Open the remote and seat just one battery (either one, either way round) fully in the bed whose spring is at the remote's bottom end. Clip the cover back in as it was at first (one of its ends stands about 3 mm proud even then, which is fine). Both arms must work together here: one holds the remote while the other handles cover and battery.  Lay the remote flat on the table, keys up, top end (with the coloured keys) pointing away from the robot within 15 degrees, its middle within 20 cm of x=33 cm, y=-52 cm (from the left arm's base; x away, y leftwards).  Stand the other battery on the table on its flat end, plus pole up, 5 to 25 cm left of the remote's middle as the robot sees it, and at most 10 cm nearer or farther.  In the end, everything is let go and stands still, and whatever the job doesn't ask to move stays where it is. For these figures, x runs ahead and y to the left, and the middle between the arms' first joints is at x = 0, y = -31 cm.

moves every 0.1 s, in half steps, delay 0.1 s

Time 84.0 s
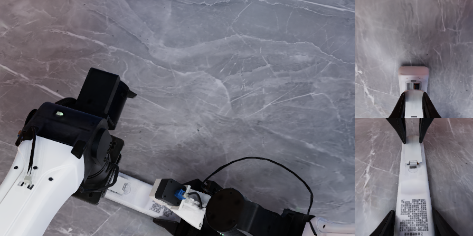C571 R493692276424559528538505592048 L468684287493600503535499594024

L500512500
L500512500
L500506500
hold
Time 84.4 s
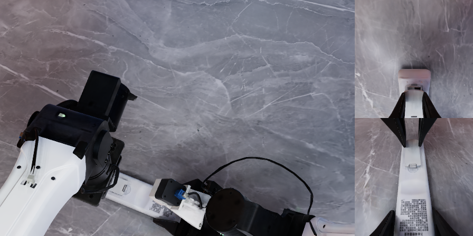C571 R493692276424559528538505592048 L468686287492600503535500594024

hold
hold
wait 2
L503500499499500497516
L503500499499500497516
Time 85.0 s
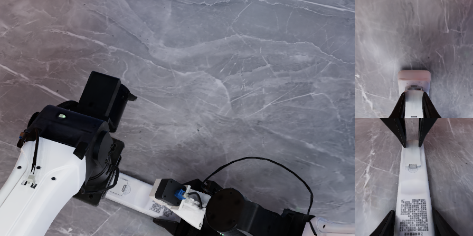C571 R493692276424559528538505592048 L468686287492600503535500594026

L503500499499500497511
hold
hold
hold
